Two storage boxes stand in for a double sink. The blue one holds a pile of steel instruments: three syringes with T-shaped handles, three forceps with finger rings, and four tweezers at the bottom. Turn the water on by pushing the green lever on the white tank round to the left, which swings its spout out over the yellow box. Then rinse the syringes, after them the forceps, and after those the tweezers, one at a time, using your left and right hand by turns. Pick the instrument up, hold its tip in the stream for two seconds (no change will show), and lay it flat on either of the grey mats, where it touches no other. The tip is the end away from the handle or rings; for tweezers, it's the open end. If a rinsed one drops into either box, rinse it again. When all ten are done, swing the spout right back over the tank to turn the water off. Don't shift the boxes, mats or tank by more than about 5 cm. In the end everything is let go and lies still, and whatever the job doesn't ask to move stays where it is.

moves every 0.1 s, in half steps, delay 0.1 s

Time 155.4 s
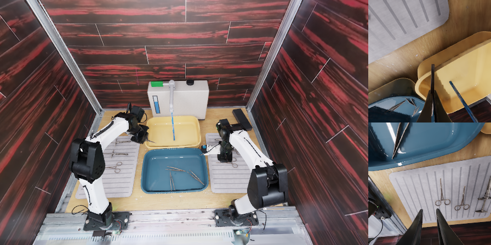C551 R549691343500600498518502598023 L442696376520596517535477591004

L426486434497484507496
L427488430494486508496
L426490428494486508496
L426490428494486508496
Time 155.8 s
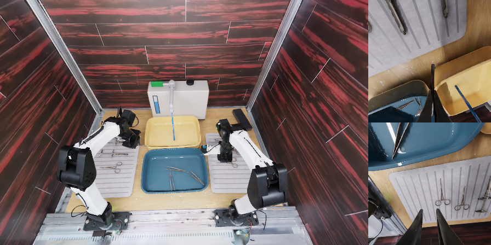C551 R549691343500600498518502598023 L432695368517597516529479594004

L426492423492486510496
L427494421490488509496
R474500500 L427494421490488509496
R446502499 L426498417490490509496
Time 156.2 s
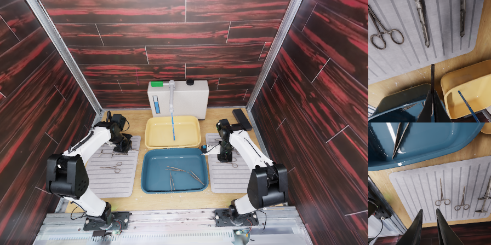C551 R549691343500600498518502598024 L421694360514598515521482596004

R422504500 L427498415489490511496
R412502502 L430498414487490510496
R412500508504508502500 L432502415487490510496
R410496512506510502500 L432508413487490510496
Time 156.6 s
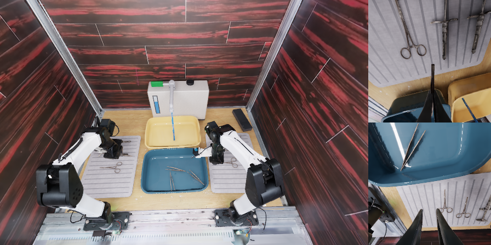C551 R540693341501600495514505599024 L412694352510599513514486598004

R410496512507510503500 L435518412485492509496
R408498511507510503500 L438526415485492509496
R408500511506508502500 L442538421485492509496
R406502512506508502500 L447546425487492510496
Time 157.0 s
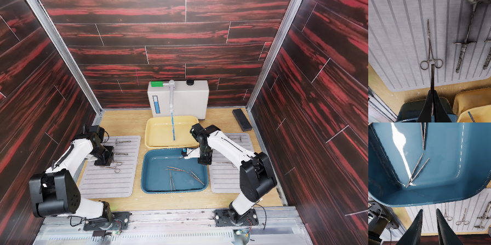C551 R524694340502600496515504599024 L401698342507599508506492599004

R406502512506508502500 L452552434489492511496
R407504509506508502500 L452554443491492511496
R409502509505508504500 L458552454493494510496
R418504509505508504500 L466546462496494509496
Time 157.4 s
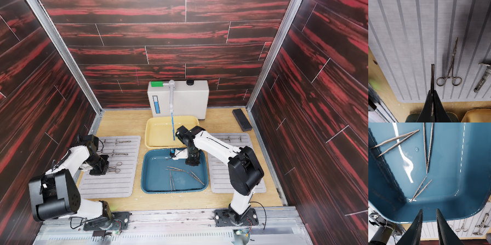C551 R510697340502600496515504599024 L393706333504600501499499600004

R435500510505508504500 L476538470496496509496
R444500509505506504500 L484530476497500507496
R451498508506506502500 L489524480496502505496
R455496509506504502500 L491522479494502504496
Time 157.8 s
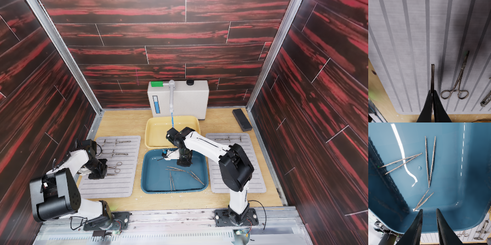C551 R500699341502600496517504598024 L390711331501600502497498600004

R460496507 L493520475494500504496
R466496508 L496518474493500501496
R475496509 L496514472493500501496
R482494507 L496518474493502501496
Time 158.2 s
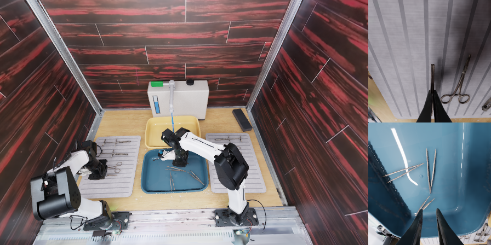C551 R496699341501600496518503598024 L390713331501600502497498600004

R485492509 L498522473493502501496
R488492508 L501526472493502501496
R488492508 L500524474493500501496
R488492508 L499516476493500501496
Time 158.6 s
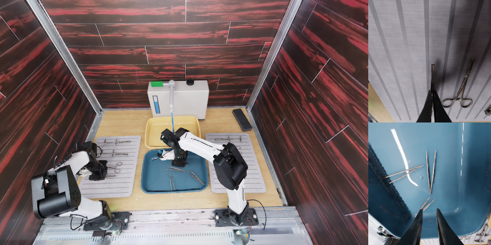C551 R495699341501600496519503598024 L389715331501600502497498600004

R489494506 L499512476493500501496
R494496504 L499508476493500501496
L500508474493500501496
L500508474493500501496
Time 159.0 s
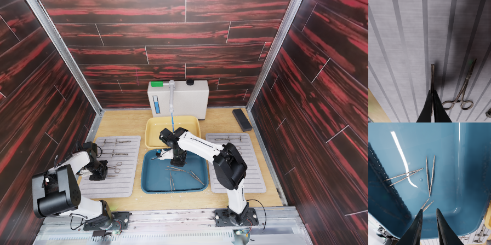C551 R493698341500600498518502598024 L389716331501600503497497600004

L501508472493500501496
L499506476493500501496
L500500485
L499496493
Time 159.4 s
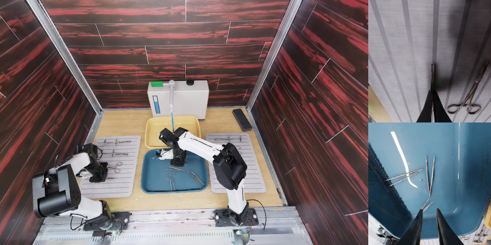C551 R493698341500600498518502598024 L389718329500600500497500600004

L500496494
L502496496
L502496496
hold
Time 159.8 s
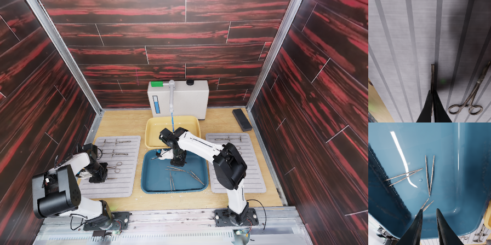C551 R493698341500600498518502598024 L389717328500600499497501600004

hold
hold
hold
hold
R493526501500500500507 L499502502500500500520
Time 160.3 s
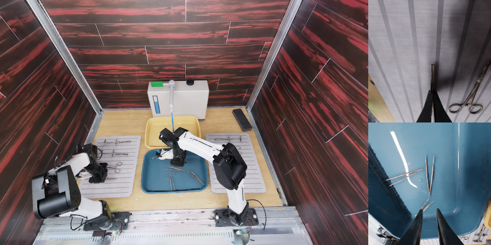C551 R493698341500600498518502598024 L389717328500600499497501600004

R485550505500502500507 L499502502500500500520
R478570506500502500509 L499500502500500500515
R479582504498502499505
R486572503 L499486502
